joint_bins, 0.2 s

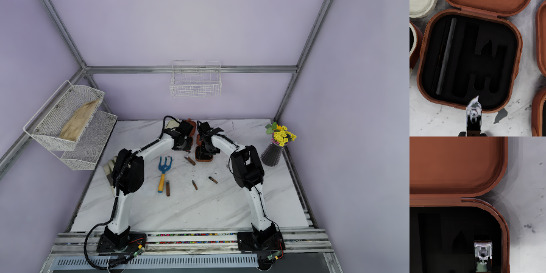R joints 27 128 104 -50 8 29, 451 -95 38, 29 0 -96, -4 -100 -1, 11. L joints -32 127 106 -45 -15 -27, 471 63 74, 47 0 -88, -2 -100 -2, 10. Camera -119 -56 883, 63 -1 -78, -1 -100 0

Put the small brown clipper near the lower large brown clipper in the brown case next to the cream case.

129 128 129 128 128 129 0 132 144 152 125 133 141 0
